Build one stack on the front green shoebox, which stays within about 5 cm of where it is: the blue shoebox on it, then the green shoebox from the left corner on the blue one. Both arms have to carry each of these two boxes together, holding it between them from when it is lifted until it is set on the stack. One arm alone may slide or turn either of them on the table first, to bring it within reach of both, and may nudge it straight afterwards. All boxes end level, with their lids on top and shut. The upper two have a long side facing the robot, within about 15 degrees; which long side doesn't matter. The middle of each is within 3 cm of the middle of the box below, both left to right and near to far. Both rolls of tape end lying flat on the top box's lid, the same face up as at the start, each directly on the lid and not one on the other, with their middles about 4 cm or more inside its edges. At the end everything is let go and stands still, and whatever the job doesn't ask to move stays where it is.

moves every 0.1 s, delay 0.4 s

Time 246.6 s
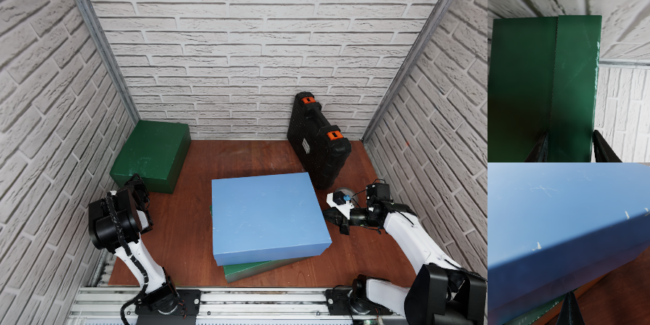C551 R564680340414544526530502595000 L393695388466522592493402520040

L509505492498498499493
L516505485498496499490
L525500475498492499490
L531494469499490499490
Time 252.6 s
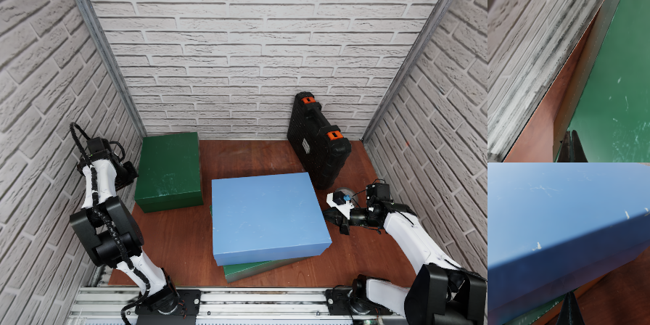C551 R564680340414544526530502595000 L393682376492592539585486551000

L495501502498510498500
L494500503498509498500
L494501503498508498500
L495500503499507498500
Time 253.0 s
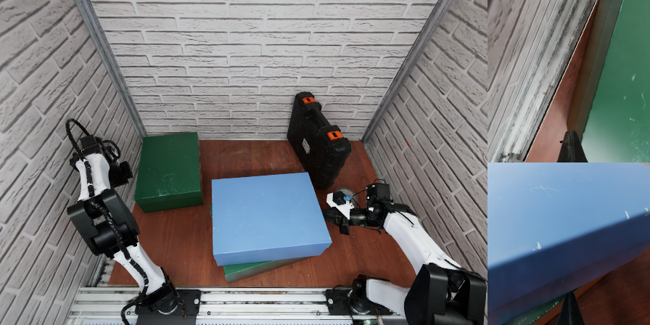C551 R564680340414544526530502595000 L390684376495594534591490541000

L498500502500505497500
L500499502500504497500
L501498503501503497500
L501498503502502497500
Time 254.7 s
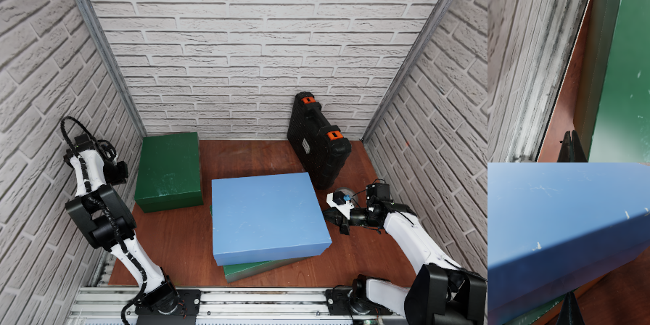C551 R564680340414544526530502595000 L388684377500595532594489532000

L504523515508527507500
L505522514509527506500
L507523513509527505500
L518516511507520503500
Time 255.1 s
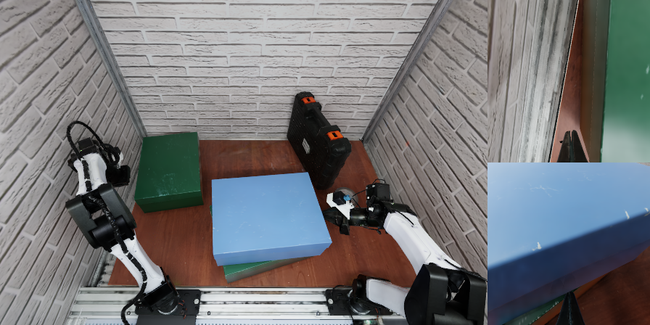C551 R564680340414544526530502595000 L388690378501594534599494514000

L528509510505514502500
L531502504503514501500
L531494501503519501500
L530488496504522500500
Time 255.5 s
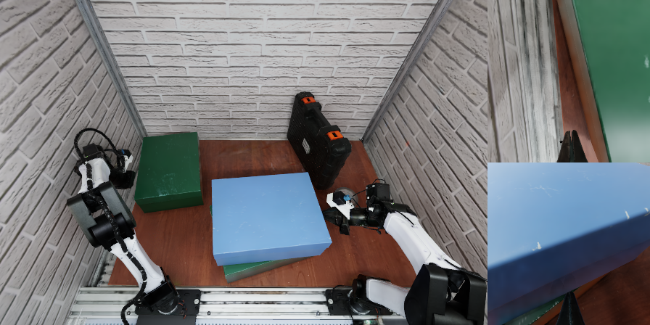C551 R564680340414544526530502595000 L390697381506591540599498489000

L534487491503525499500
L543487488502528499500
L549489486502529498500
L554490484501530497500
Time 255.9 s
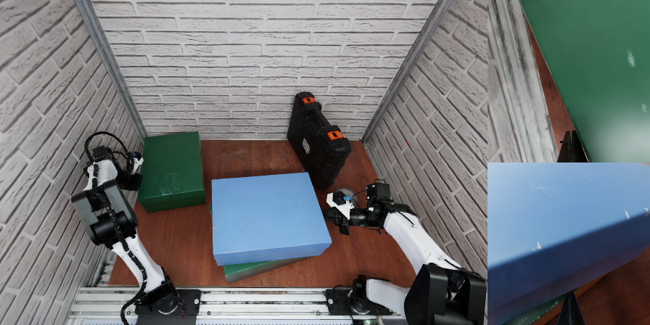C551 R564680340414544526530502595000 L396700383511591539597499475000

L556491483501530497500
L558492483501528497500
L560493483501527497500
L547492486501520497500
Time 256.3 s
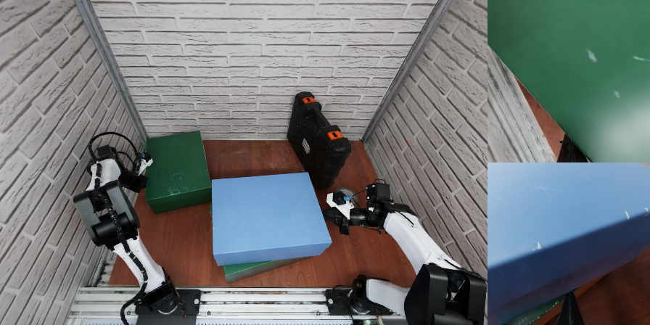C551 R564680340414544526530502595000 L405698381520591536588500452000

L546493487501516497500
L547494488500514497500
L540494488500511497500
L544493491501511497500
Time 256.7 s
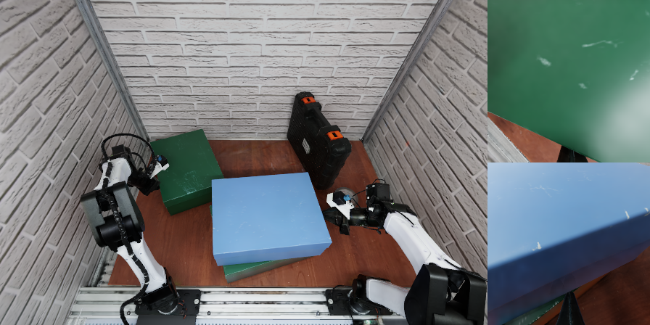C551 R564680340414544526530502595000 L420698378529591530572500431000

L545494490501510497500
L538494491501507498500
L542493494501506498500
L543494496501504498500
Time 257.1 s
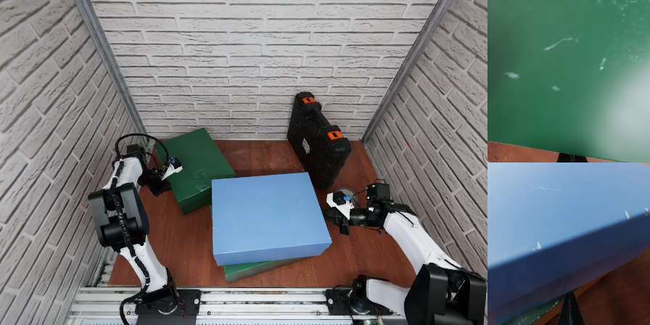C551 R564680340414544526530502595000 L430698377533591526563499423000

L535494497502503498500
L538494498502502498500
L539494499502501498500
L533493499
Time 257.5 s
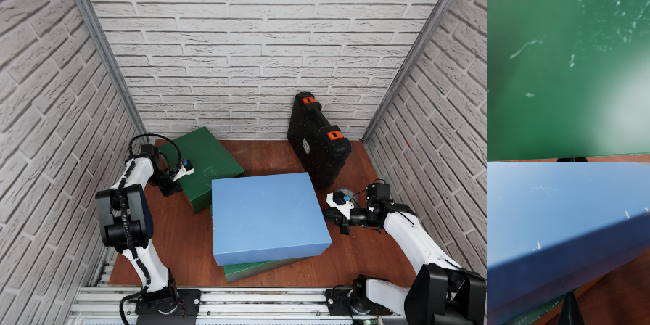C551 R564680340414544526530502595000 L442698376535591522556498417000

L538494501
L538494503502499499500
L531494503
L535495505
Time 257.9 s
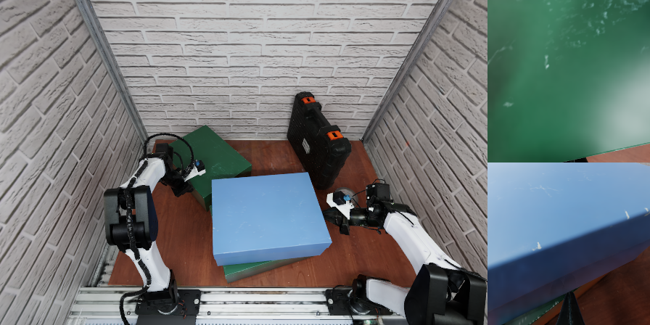C551 R564680340414544526530502595000 L453699376537591520552498414000

L535496508501498500500
L529496509
L534497513
L535499515502498500500
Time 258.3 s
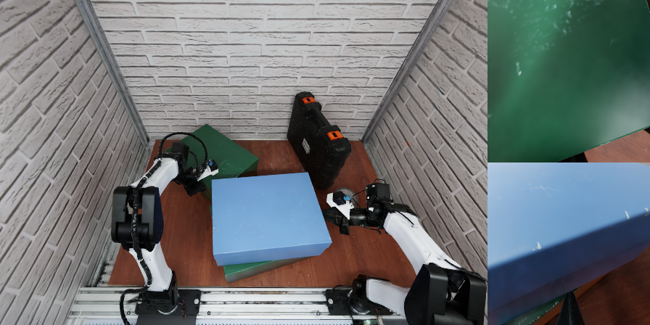C551 R564680340414544526530502595000 L463699377538590519550497414000

L529500513
L533499515
L534499517502497500500
L528498517502497500500
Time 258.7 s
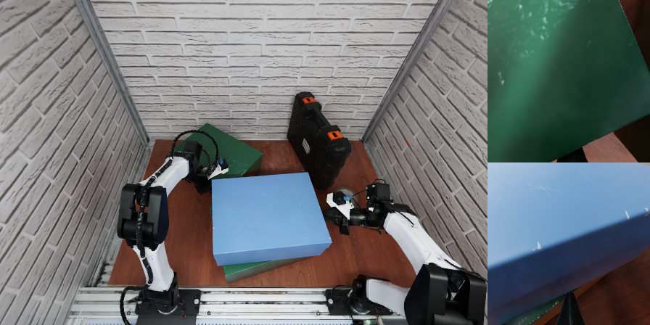C551 R564680340414544526530502595000 L474698379538591519549497413000

L530499517501497500500
L530499517501497500500
L530495518501497500500
L528492514
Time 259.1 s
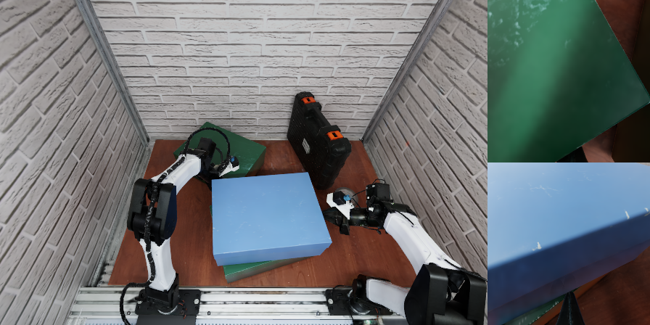C551 R564680340414544526530502595000 L485699383538590519548498412000

L512495499
L498499486500497501500
R506493510500502498500 L489489485496495497500
R511485520500504497500 L485470490494493492500
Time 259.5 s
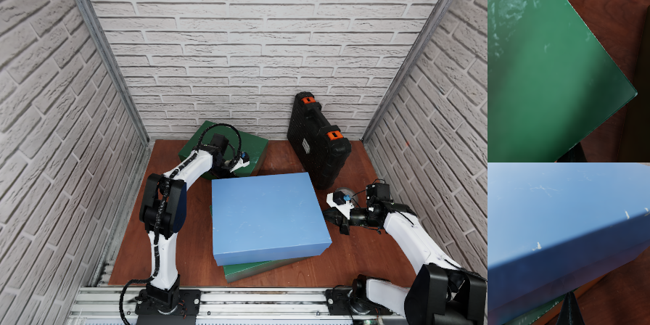C551 R564680340414544526530502595000 L494698388539590520548499412000

R515470534500506495500 L483449505495489486500
R516461543500507494500 L478440513495485482500
R511461540498506494500 L478447514495484482500
R505467535496506495500 L482460511495486484500
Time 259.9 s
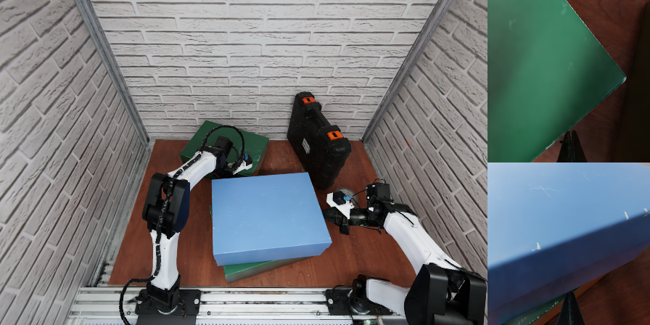C551 R564678342415545527531501595000 L493700385539591515550493414000

R500473530494505495500 L486470509494487486500
R499485519494504497500 L494480504495491490500
R494486521494503496500 L493486508496491490500
R489486524494503496500 L489493513495489490500
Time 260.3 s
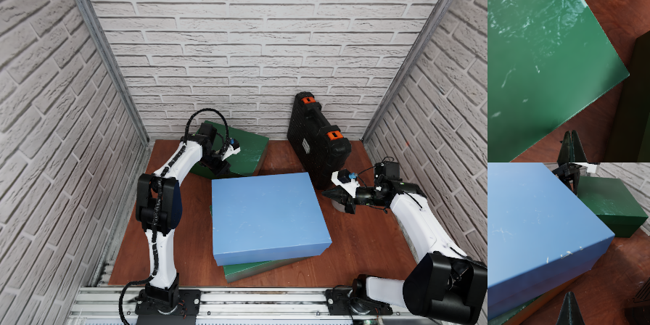C551 R569664357419548535536493593000 L484686393549585521562483423000

R484479533495502495500 L482494520495487489500
R490486525496503496500 L486495517496489491500
R487492525496503496500 L487495517496490490500
R482497527495503496500 L487495518496490489500
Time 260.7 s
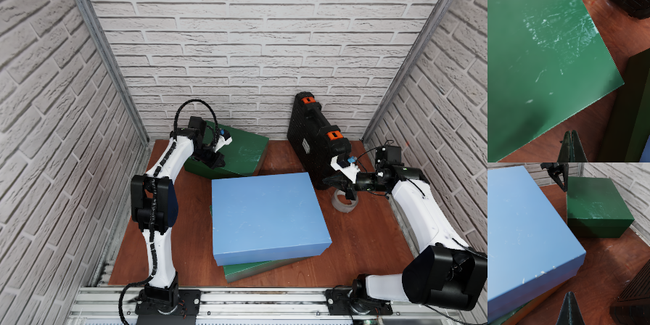C551 R567658363422552534537495593000 L481681396554580524567476429000

R474495535495502495500 L484494524497488488500
R482497528497502496500 L488496517497491490500
R482502527497503496500 L485497518497490490500
R479506527497503495500 L484496520497490489500
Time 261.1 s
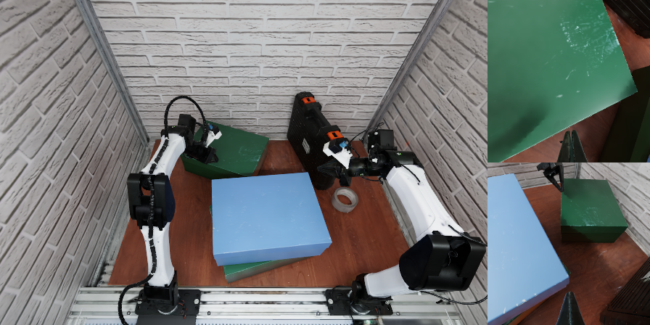C551 R562653371424556534537495593000 L475680403557577528572468439000

R470506534497502495500 L481496525497488487500
R477506528498502496500 L485497519498491490500
R479511527498503496500 L483498519498491489500
R478514527498503495500 L483496521498491489500
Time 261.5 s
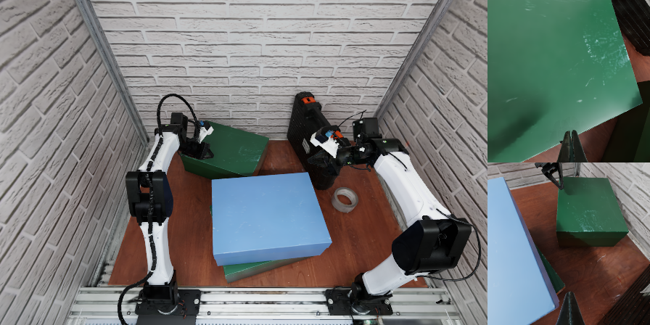C551 R554653379426560532537497593000 L469680408560573531576460448000

R470516532499502495500 L479496526498489487500
R476513526500501496500 L485497519498491490500
R478519524499502496500 L482498517498490489500
R478521524499502496500 L481496519498490489500
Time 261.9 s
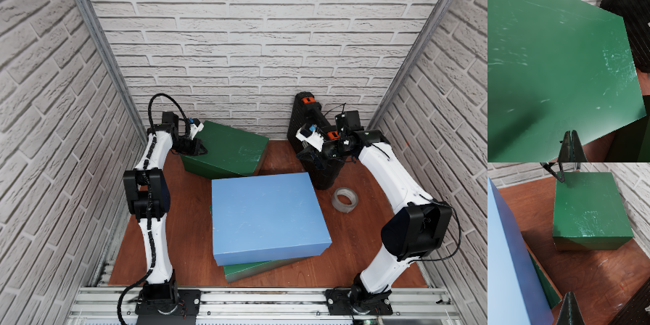C551 R547656385429564529537499593000 L462681415563569536577452457000

R472524527500502495500 L476494525499489487500
R477520522500501496500 L482495520499492490500
R478524518500502496500 L480499517498491489500
R478525517500502496500 L480499517497490489500
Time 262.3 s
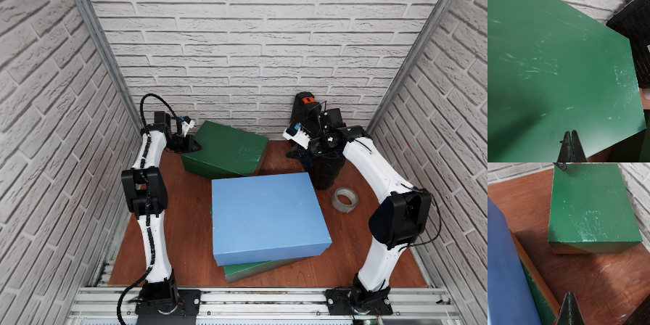C551 R539661391431568526536501593000 L455682420564565541576444467000

R474528518500501495500 L478499520498490488500
R477525516500501496500 L483498518499492490500
R481524513500501496500 L484501515499493490500
R485519511501502497500 L487501512499494491500
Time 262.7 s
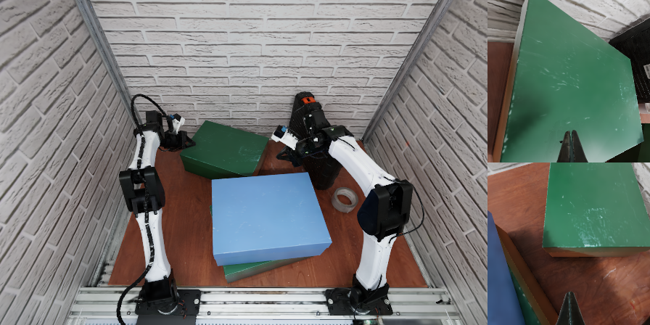C551 R532669394434572523536502593000 L447682426565560546574437477000

R486517510502501498500 L490501512499495492500
R485517509502501498500 L490501511500495493500
R487517509 L491500510500496494500
R489517508500501498500 L493500508500496494500
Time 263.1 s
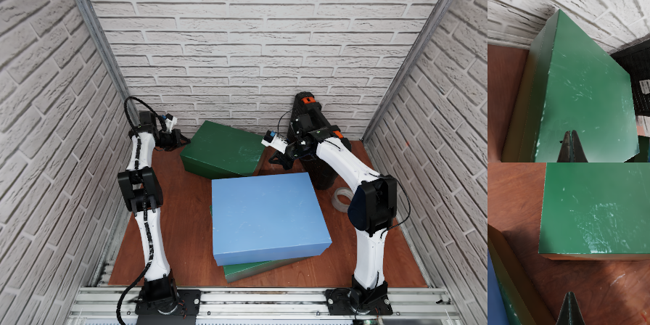C551 R526677395437575520535504594000 L441683431566556551571431484000

R491518507 L494501508500497495500
R491518507500501498500 L495501507500497495500
R490516507500500498500 L495502507500498495500
R490515506 L494501507500498495500
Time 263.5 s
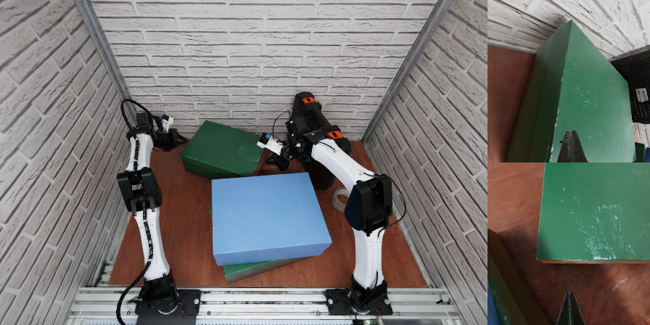C551 R523679396438576521535502594000 L438684433566553553568428489000

R491513506 L495499506501498496500
R494509507 L497499504501499497500
R495506507 L499498502
R495506508 L500498502
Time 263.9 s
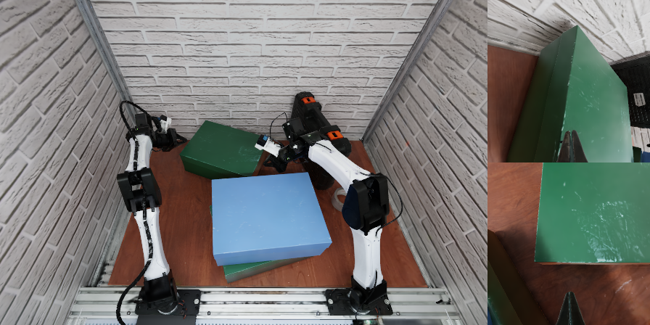C551 R522683395439577519535504594000 L436686435566552554566425491000

R495506507 L500499502
R495506507 L500499502
R495505506
R496502505
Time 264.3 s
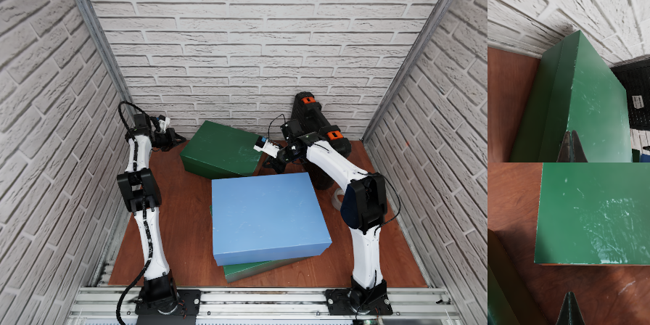C551 R521684395440577519534504594000 L436685435566551555565425492000

R498499503
R499496502
R500497501
R500498500
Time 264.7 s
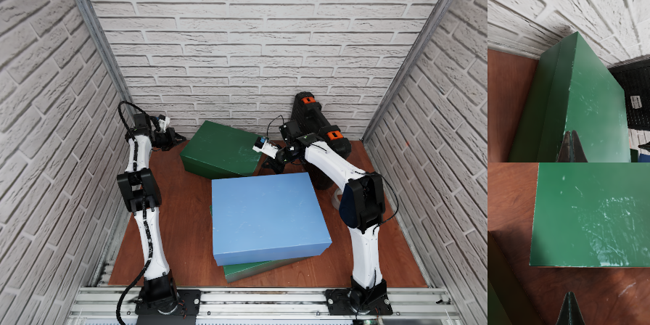C551 R520686396440578519535504594000 L436685436567550556564424491000

hold
hold
hold
R503512501 L491512499500499501500
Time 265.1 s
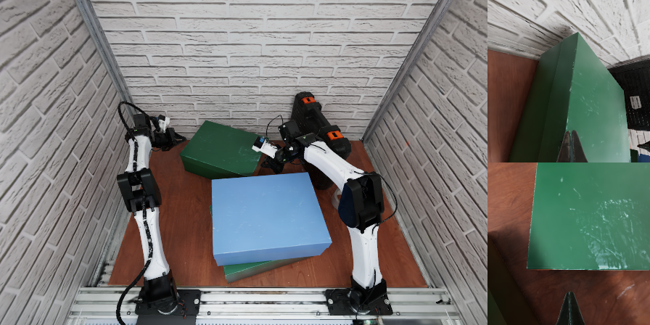C551 R520686397440577520535503594000 L436685436567549556564424491000

R507526502500500499500 L482524499501498501500
R504537503 L487536497500499500500
R501542503 L495539495500501501500
R492528507501500500500 L510521495502503501500
R488519509 L519505495504504501500
R483506507503498502500 L528493494504505499500
R479496507504497505500 L534481493504507497500
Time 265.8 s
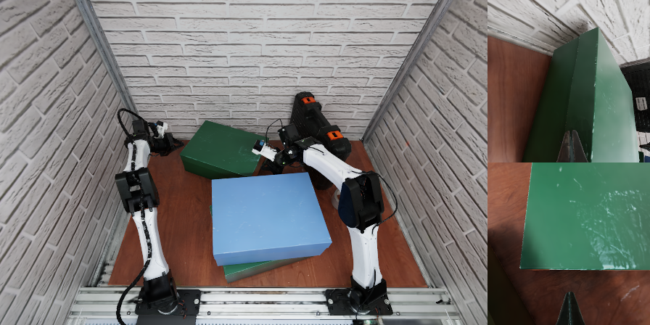C551 R520692397440578520535503594000 L431696434566551555563422496000

R479489507506496506500 L536468494505508496500
R479487508506496508500 L535462494505509495500
R482488505506495508500 L534464486504508495500
R484489502505494507500 L534466478503508494500
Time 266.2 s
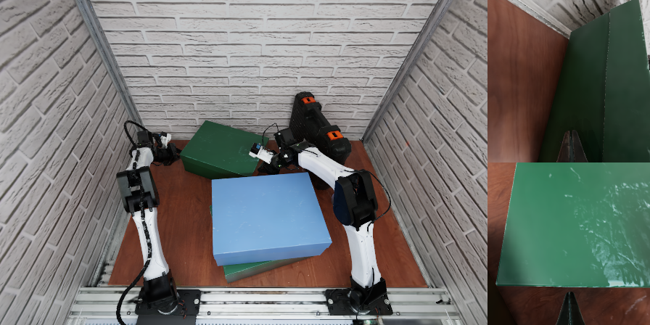C551 R516696400439577521534501594000 L436707431569552551561421498000

R487488498505491508500 L534462466503508494500
R487487493505488508500 L533456458503509494500
R488487489505486508500 L534455451504509494500
R488487485504484509500 L535455449506510494500
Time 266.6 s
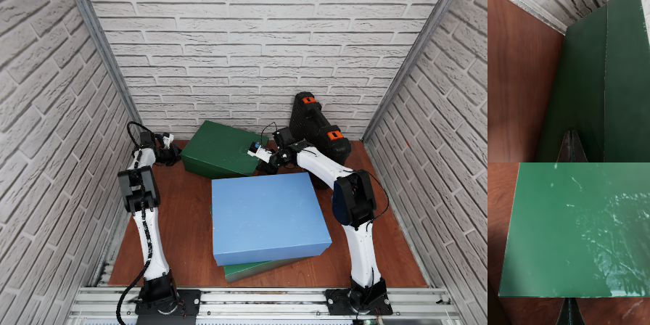C551 R516696401440577523535500594000 L436707430568551552562421497000

R484486484503485509500 L535458463507510494500
R484486480502484510500 L535462463508511493500
R484486477501483510500 L535466459508511493500
R483486477500485510500 L534469462506511493500
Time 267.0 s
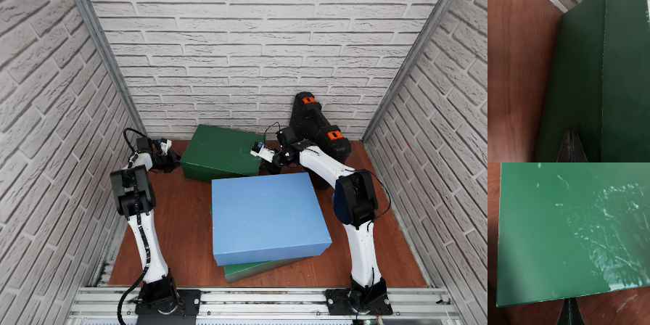C551 R520696402440577522532499595000 L436704417567553552562421500000

R484486475499484509500 L534465461506511493500
R485486473499483509500 L533463460508510493500
R484486474498485509500 L532466463507510493500
R483486474498485510500 L531469464507510493500
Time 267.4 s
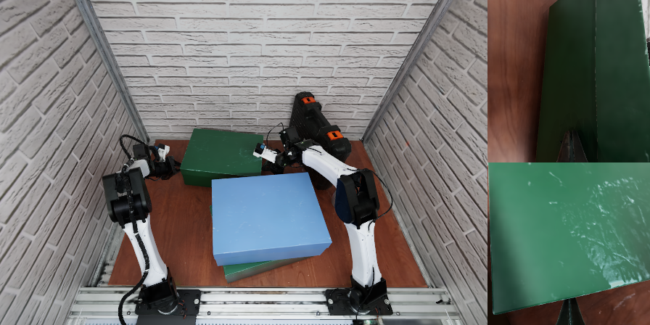C551 R522697401439577519527498596000 L437703407566553552562422500000

R483486474498485510500 L530471467508510493500
R483487474497485510500 L529478465507509492500
R483488475497486510500 L529480470507509492500
R485489478497489509500 L524477483508509494500
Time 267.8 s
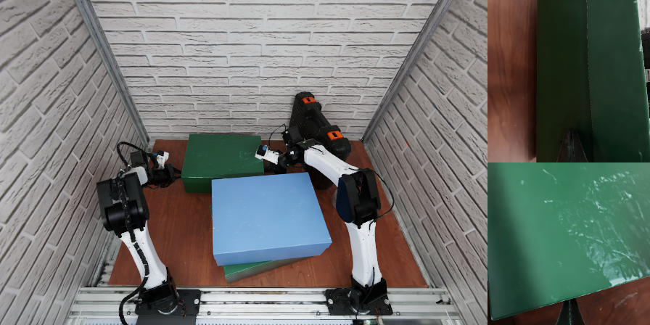C551 R524697399438577515521498598000 L438701399566553553563423498000

R487490480497491508500 L520475491509508495500
R495493483496494505500 L511473497509506497500
R503497485495496502500 L503475499509504499500
R511499487495498501500 L496476500508502500500
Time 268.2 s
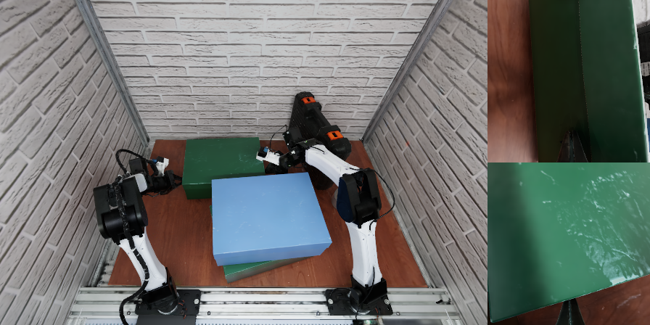C551 R524698398437577512516498599000 L440703390566553553563422499000

R520501489495499499500 L488478501508501502500
R522507498492505500500 L485482507513504504500
R523514507488511501500 L481487512519508505500
R519520514485515503500 L485495516522511505500
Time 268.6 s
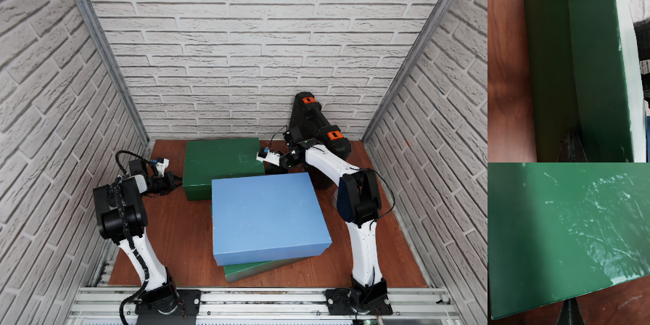C551 R524698397437577510515499599000 L440702390567552553562422497000

R513526518483517504500 L491505517522514504500
R505528517481517508500 L496508516522515504500
R499525516481516511500 L499504517524515504500
R494519516483515514500 L501501518526515505500
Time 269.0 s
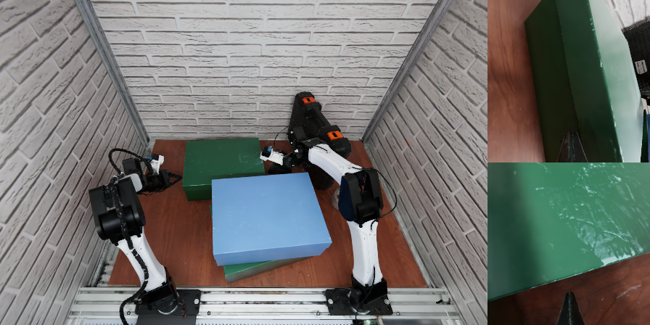C551 R530699400438577512522503597000 L433699394568546557564425484000

R493515516484514515500 L502500517526514504500
R495509510488510513500 L503498512520511503500
R497504505492506509500 L506498510518510503500
R500500501495503506500 L507498509517510503500
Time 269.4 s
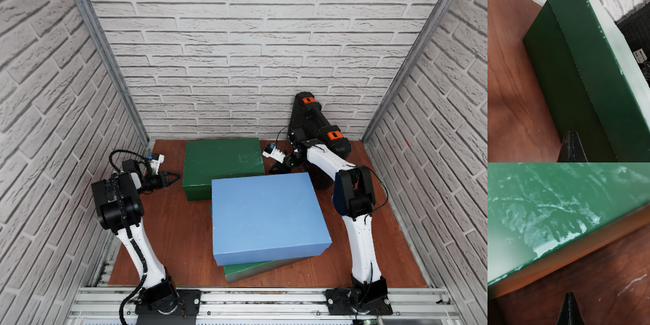C551 R530708406435575511537519591000 L432705399574537556563431463000

R501499500496501505500 L507499510517510503500
R502500499497500504500 L506498506513507502500
R502501499497500503500 L508498504511507501500
R503504498497500502500 L509497504511507501500
